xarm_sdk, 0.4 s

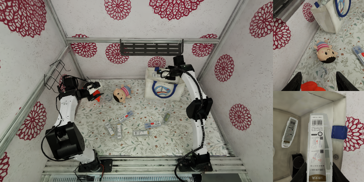R 582 -176 232, 60 31 -73, 78 -5 62, 40. L 399 296 267, 63 -64 -45, -77 -42 -47, 58. Camera -128 59 886, 64 -1 -77, -1 -100 0
right.set_servo_cartesian([582.0, -176.5, 232.3, 139.7, -15.9, 99.6])
right.set_gripper_position(363)
left.set_servo_cartesian([399.1, 296.2, 266.9, -133.4, -49.3, -99.9])
left.set_gripper_position(536)

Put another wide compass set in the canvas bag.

right.set_servo_cartesian([588.8, -173.1, 161.3, 149.1, -23.4, 95.8])
right.set_gripper_position(0)
left.set_servo_cartesian([399.0, 296.1, 267.0, -133.3, -49.3, -100.0])
left.set_gripper_position(535)
